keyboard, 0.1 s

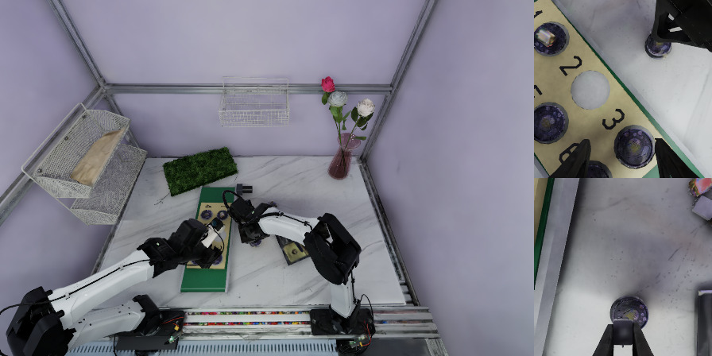R -51 842 410, -10 96 28, 96 2 27, 15. L -185 795 336, 35 84 42, 76 1 -65, 57. Camera 897, 0 77 63, 100 0 0

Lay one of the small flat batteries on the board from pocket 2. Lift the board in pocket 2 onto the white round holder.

R> f3 x5
